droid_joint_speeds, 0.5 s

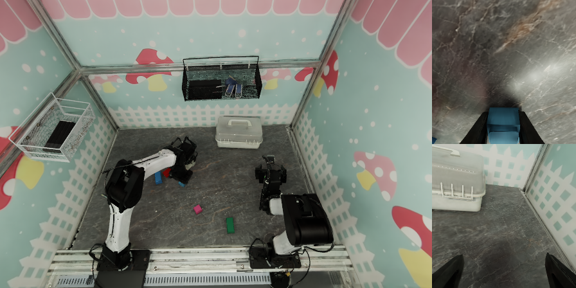R joints 1 89 18 51 17 -6, 374 -344 105, 91 -28 -32, -22 -95 21, 92. L joints -31 125 91 -56 0 0, 353 98 19, 1 0 -100, -49 -87 0, 32. Camera -100 -79 898, 62 0 -79, -1 -100 -1

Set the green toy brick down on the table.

[0.00, 0.00, 0.00, 0.00, 0.00, 0.00, 0.04, 0.00, -0.01, 0.00, -0.01, 0.00, 0.00, 0.45]
